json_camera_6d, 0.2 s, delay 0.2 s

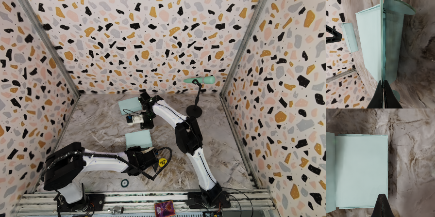R -125 116 904, -41 64 65, -22 -76 61, 0. L -158 232 844, -21 -19 96, 12 97 22, 1. Camera 858, 1 -66 -75
{"right": {"position": [-0.125, 0.116, 0.904], "rotation": [-0.884, -0.104, -0.456, -0.224, -0.762, 0.608], "gripper": 0.000}, "left": {"position": [-0.158, 0.232, 0.844], "rotation": [0.969, -0.164, 0.182, 0.121, 0.967, 0.224], "gripper": 0.001}}

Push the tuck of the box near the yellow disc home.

{"right": {"position": [-0.128, 0.144, 0.941], "rotation": [-0.888, -0.086, -0.452, -0.238, -0.756, 0.610], "gripper": 0.000}, "left": {"position": [-0.157, 0.231, 0.842], "rotation": [0.969, -0.164, 0.183, 0.122, 0.967, 0.224], "gripper": 0.020}}
